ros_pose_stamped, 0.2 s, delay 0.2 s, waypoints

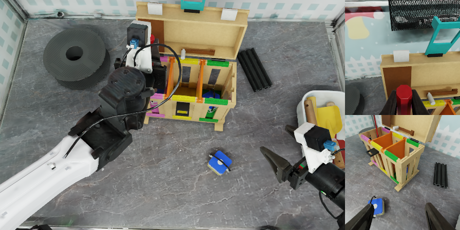R 251 -225 206, 71 57 -41, 63 -78 1, 74. L 439 63 282, 98 -14 -15, -14 -99 -1, 18. Camera 122 1 729, 33 2 -94, 3 -100 -1
right_pose: {position: {x: 0.2510, y: -0.2247, z: 0.2060}, orientation: {x: -0.791, y: -0.282, z: -0.513, w: 0.176}}
right_gripper: {position: 0.0737}
left_pose: {position: {x: 0.4392, y: 0.0630, z: 0.2819}, orientation: {x: 0.757, y: -0.057, z: 0.650, w: 0.042}}
left_gripper: {position: 0.0177}

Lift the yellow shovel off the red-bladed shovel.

right_pose: {position: {x: 0.2511, y: -0.2243, z: 0.2057}, orientation: {x: -0.793, y: -0.278, z: -0.513, w: 0.176}}
right_gripper: {position: 0.0746}
left_pose: {position: {x: 0.4360, y: 0.0620, z: 0.2702}, orientation: {x: 0.752, y: -0.045, z: 0.657, w: 0.042}}
left_gripper: {position: 0.0000}
